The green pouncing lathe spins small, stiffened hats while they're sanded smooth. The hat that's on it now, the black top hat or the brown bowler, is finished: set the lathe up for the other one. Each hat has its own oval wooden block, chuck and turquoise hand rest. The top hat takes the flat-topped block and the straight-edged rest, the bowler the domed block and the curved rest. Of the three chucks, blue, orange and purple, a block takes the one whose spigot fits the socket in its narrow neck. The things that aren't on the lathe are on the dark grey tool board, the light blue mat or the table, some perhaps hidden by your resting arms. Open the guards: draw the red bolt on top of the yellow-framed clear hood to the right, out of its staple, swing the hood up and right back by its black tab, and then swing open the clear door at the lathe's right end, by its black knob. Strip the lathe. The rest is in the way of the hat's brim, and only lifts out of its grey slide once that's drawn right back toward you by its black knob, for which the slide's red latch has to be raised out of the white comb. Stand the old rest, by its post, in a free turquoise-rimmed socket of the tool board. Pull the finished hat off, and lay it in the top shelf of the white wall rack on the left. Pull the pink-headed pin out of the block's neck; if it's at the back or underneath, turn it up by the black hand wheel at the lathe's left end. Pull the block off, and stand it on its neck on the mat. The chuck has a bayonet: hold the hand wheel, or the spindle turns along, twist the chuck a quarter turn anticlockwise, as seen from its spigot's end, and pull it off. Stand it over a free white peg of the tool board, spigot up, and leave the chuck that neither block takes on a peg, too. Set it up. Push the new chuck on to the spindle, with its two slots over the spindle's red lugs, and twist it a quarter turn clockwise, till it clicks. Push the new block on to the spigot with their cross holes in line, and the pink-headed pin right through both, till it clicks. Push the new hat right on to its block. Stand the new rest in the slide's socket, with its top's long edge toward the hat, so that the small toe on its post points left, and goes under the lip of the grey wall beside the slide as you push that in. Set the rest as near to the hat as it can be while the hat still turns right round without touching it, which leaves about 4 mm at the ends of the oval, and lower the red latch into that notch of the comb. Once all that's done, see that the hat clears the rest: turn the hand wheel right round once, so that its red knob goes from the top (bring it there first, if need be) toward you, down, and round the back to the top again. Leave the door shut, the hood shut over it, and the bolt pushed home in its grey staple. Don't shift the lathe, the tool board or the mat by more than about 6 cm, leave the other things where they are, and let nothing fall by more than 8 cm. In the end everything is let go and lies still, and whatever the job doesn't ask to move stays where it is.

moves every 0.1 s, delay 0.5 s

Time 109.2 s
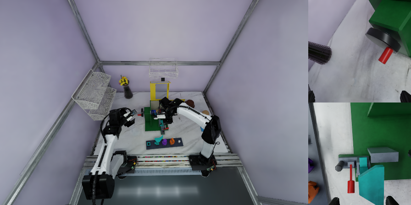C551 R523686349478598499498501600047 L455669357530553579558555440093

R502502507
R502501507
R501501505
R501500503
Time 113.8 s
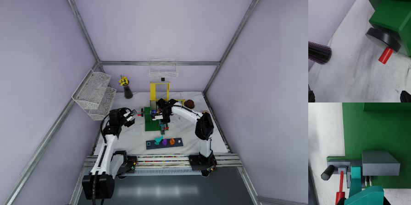C551 R521696352486599496496503600032 L455669357530553579558555440093

R482499473
R476498474
R468499479501500500490
R463498488
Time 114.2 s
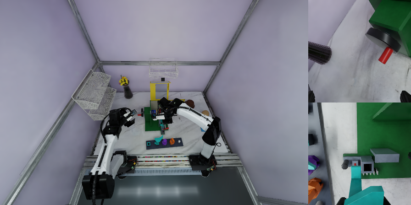C551 R521679342479598499494499600032 L455669357530553579558555440093

R459497492503501501490
R472497496503501500490
R474498494
R473498492503501499490
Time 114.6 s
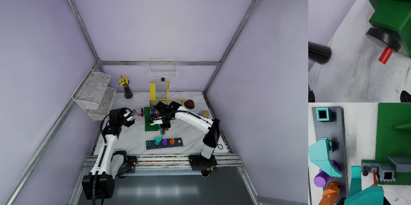C551 R514681333481598495493503600032 L455669357530553579558555440093

R467498491503501500490
R471505482
R481509479
R489508482503501500490
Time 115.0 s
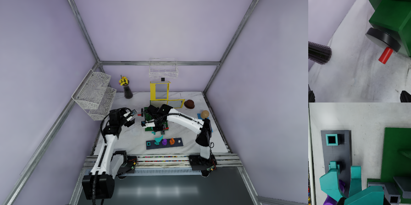C551 R502682329480598495492504600032 L455669357530553579558555440093

R495509486504501501490
R499509490504501501490
R501505492504501502490
R498495494505500505490
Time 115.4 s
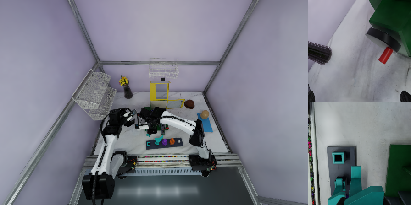C551 R492684323481598494492504600032 L455669357530553579558555440093

R497489496506500507490
R498486497506500507490
R498485497506500507490
R498487497505500506490
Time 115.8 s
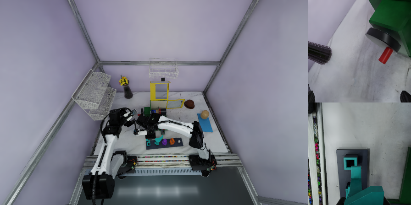C551 R492692317487599492492507599032 L455669357530553579558555440093

R499488496505499506490
R499489498505499505490
R499489498504499505490
R499488500504499504490
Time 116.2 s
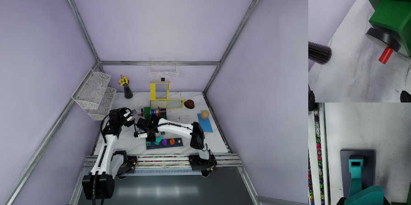C551 R492694315486599493492506600032 L455669357530553579558555440093

R500489500504499504490
R499489500504499504490
R499489501504499504490
R499489501503500504490
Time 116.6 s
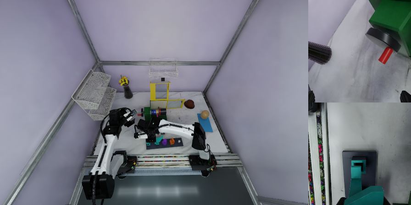C551 R492694314484599494492505600032 L455669357530553579558555440093

R499489503503500503490
R500492503502500502490
R500497502
hold
hold
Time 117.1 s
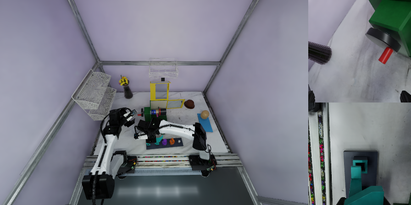C551 R493693313483599495491504600032 L455669357530553579558555440093

hold
R496500501
R493500502501499500490
R493500502
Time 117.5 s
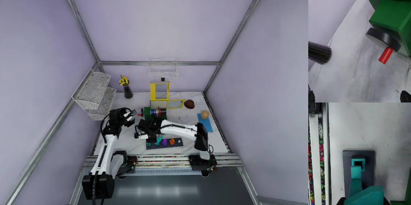C551 R493691313482598497492502600032 L455669357530553579558555440093

R495502501
R497506500
R498509499
R498512499
R498514499
R499516499
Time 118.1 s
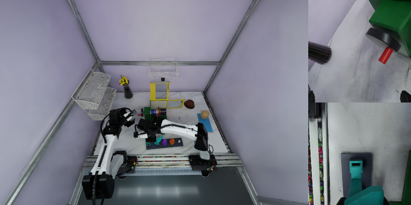C551 R491689314479598498492500600032 L455669357530553579558555440093

R500516498
R500515498499499497490
R500513498
R500512498
R500512498499499497490
R500512498499499497490
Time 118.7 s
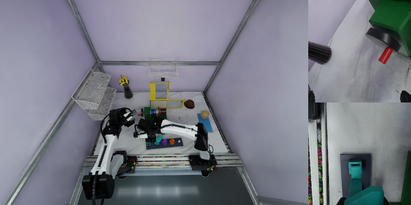C551 R491690314479598499492500600032 L455669357530553579558555440093

R500512498499500497490
R501511499
R501508500
R500503500
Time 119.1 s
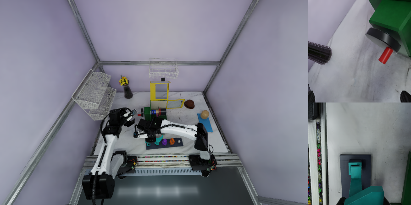C551 R491690314479598499492500600032 L455669357530553579558555440093

hold
hold
hold
R500501501
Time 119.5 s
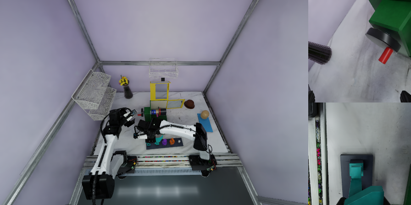C551 R491693314482598498491501600032 L455669357530553579558555440093

R499504500
R500507500
R500509500
R500507500
R499503501
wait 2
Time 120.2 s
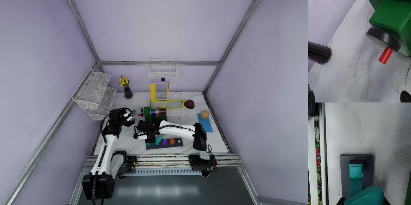C551 R491694314481598498491501600032 L455669357530553579558555440093

hold
R500507500
R500513500
R500517500
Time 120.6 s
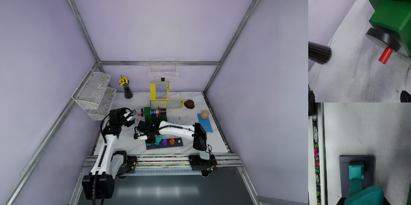C551 R491695314482598498491501600032 L455669357530553579558555440093

R499517501
R499511501
R499506501
hold
hold
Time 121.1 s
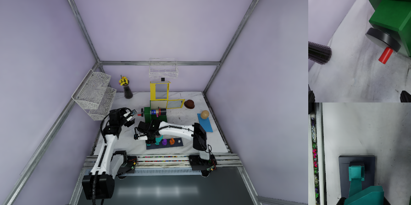C551 R491699314482598498491501600032 L455669357530553579558555440093

R500500501500500500519
R501500500500500500519
R501500500500500500513
hold
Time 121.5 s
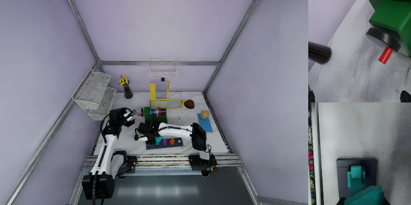C551 R491702314482598498491501600032 L455669357530553579558555440093

hold
hold
hold
hold
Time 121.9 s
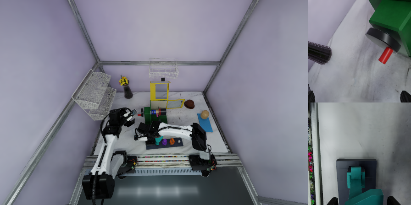C551 R491702314481598498491501600049 L455669357530553579558555440093

R503484501
R506469501
R508455501
R506458501
R507465500
R508473500
R519476505501500503500
R531476510503500506500
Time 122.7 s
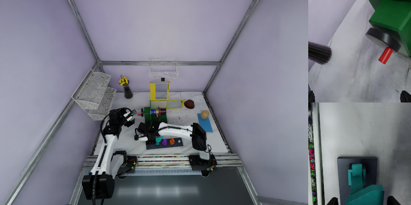C551 R491698314482598498491501600049 L455669357530553579558555440093

R538475512504500508500
R537474514505500510500
R532477515505499511500
R533481515505499510500
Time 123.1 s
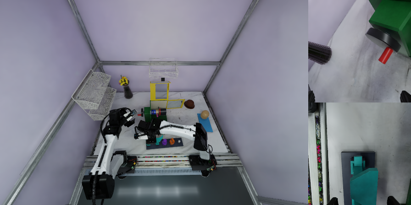C551 R493693313483599497491501600049 L455669357530553579558555440093

R522485511504498508500
R522484510504498509500
R524484510504498510500
R534484511504498510500
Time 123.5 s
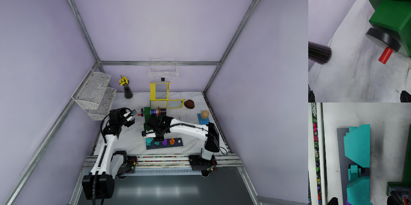C551 R508688317479598501494498600049 L455669357530553579558555440093

R523483509504498509500
R521483509505497510500
R523487510505497510500
R530489511504498510500
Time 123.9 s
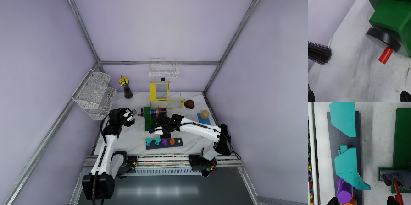C551 R518686321474597504495494600049 L455669357530553579558555440093

R532486516506498512505
R530486516508497514505
R528489515508496514500
R525489515509495515506 L513499492501499504500
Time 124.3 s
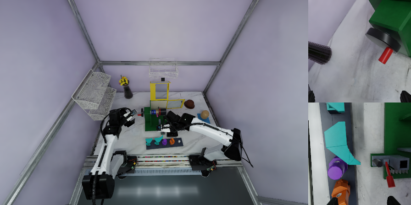C551 R529684325468594508497490599049 L455669357530553579558555440093

R523489517509495516506 L525498484502499507500
R523490518510495517500 L534498477503499511500
R511490512509493514500 L517504483500495508500
R509489511510492514505 L510511485498491510500
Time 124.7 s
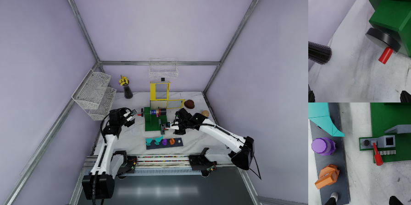C551 R543682331461591515503484599054 L455669357530553579558555440093

R511488513510493515505 L510513485498489512500
R521489517511496516500 L522511479499491514500
R512489511510495513500 L510507486500490510500
R509488510511493513506 L505503491502487511500
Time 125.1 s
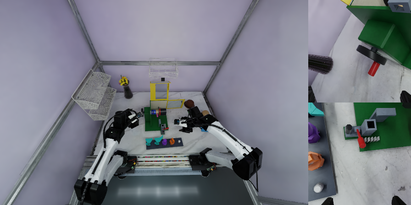C551 R554682338451584523509479597059 L469664351535549580549563440093

R511487512511493514506 L508498492504486512500
R520489517512495516500 L523496487505490513500
R512491512509495513500 L513496492505490510500
R512491512510494513505 L510497497506488510500
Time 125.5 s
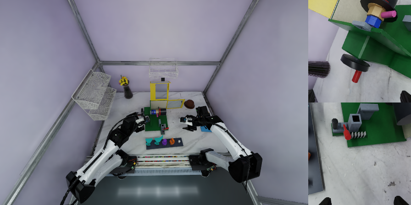C551 R562682343443577529513474596064 L479667343531553579541567438093

R515489514512494515505 L514496498507489510500
R522490517512496516500 L525495497507492511500
R524489519513496516506 L529499500507494511500
R523486520515495517506 L527500505507493511500
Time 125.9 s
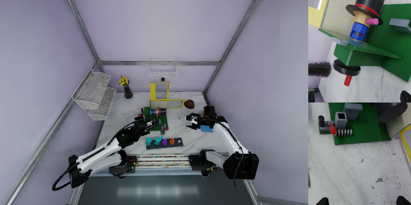C551 R570681348436569535517468593069 L489669339522556580533573440093

R523482520515496516500 L527500507507494511500
R512481513513496512500 L528502512508495511500
R501481505510496509500 L528505516508497511500
R495482500507496506500 L527506518508497511500
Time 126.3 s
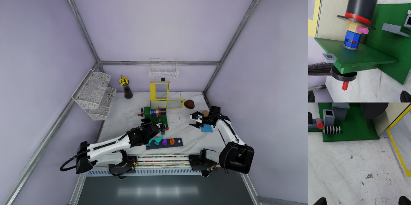C551 R578683353429558539521465591076 L498670337513555582527578443093

R495484500504497505500 L527507524509498511500
R495486500503498505500 L524508529509499510500
R496487500502498505500 L521509531509499510500
R497490499501499504500 L513504524508499507500
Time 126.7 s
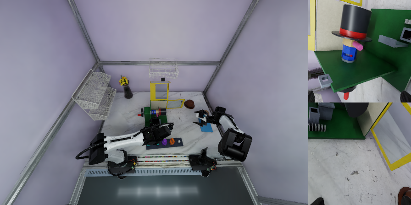C551 R586682358424547544525458587079 L508673340505554584519582446093

R498494499 L511501522508499506500
R498498499 L509500520508499505500
L508502522507498506500
L506504520507498506500
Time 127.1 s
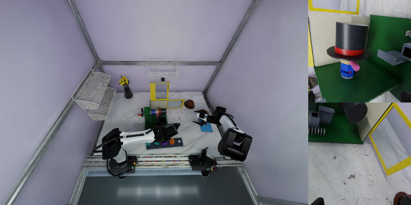C551 R585680358422544544524456586079 L517678347501551586510585449093

L504502517506498505500
L503500514506498504500
L503501513505498504500
L503502512505498504500
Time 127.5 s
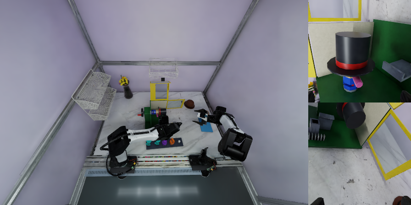C551 R584678358420542544524456586079 L521681352500548588505588452093

L502502512505497504500
L502501512505497504500
L500500510504497503500
L499499507504497503500
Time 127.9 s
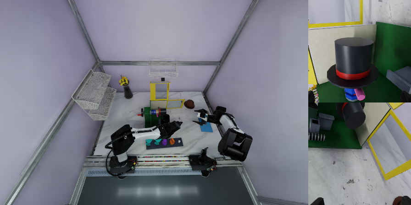C551 R584678358420542544524456586079 L523682356499546589503589454093

L498498505503497503500
L498499504503497503500
L497499504503497503500
L496501504503497503500
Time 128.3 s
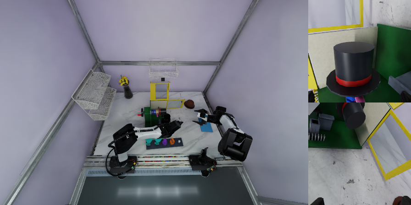C551 R584678358420542544524456586079 L524684358498545589501590455093

L497501503502498503500
L498500502
L499499501
hold
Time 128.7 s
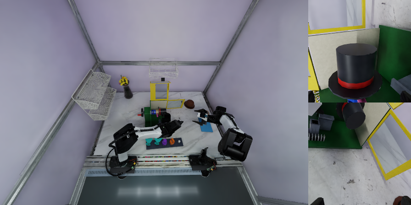C551 R584678358420542544525456587079 L524683359498544590501590456093

hold
hold
hold
hold
